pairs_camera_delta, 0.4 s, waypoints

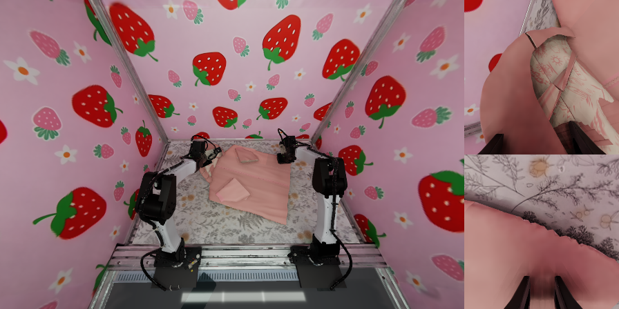R 334 45 967, -3 29 96, 100 -6 5, 25. L -166 6 878, 3 -14 99, 42 90 11, 61. Camera 799, 0 -64 -77

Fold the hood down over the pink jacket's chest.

R: position x=+0 y=+17 z=+8 rotation rx=-2.0 ry=-0.2 rz=-0.3 grip=+2 | L: position x=+33 y=+2 z=-15 rotation rx=+6.5 ry=-16.6 rz=+15.1 grip=-11
